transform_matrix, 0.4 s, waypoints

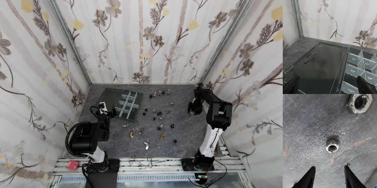R 370 -364 51, -10 4 -99, -39 -92 1, 48. L 377 323 132, 98 10 -16, 12 -98 12, 93. Camera -125 80 907, 63 -2 -77, -1 -100 2
right matrix: 0.915 -0.391 -0.100 0.370 -0.390 -0.920 0.036 -0.364 -0.106 0.006 -0.994 0.051; gripper: 0.048
left matrix: 0.148 0.121 0.982 0.377 0.141 -0.985 0.100 0.323 0.979 0.123 -0.162 0.132; gripper: 0.093

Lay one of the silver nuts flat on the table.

right matrix: 0.929 -0.370 -0.013 0.387 -0.370 -0.929 0.004 -0.374 -0.014 0.001 -1.000 0.054
left matrix: 0.147 0.121 0.982 0.377 0.141 -0.985 0.101 0.323 0.979 0.123 -0.162 0.132
